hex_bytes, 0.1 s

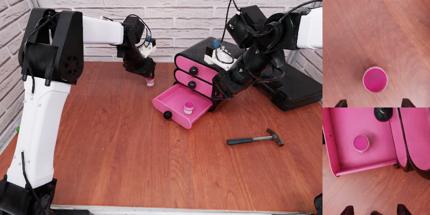R 171 349 439, -25 90 36, 81 -1 58, 44. L -67 433 667, 26 86 43, 85 0 -52, 56. Camera 502, -1 68 73, 100 1 0

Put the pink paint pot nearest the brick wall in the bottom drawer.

80080080080080080081A7F87FE82E8077FD80D5D2
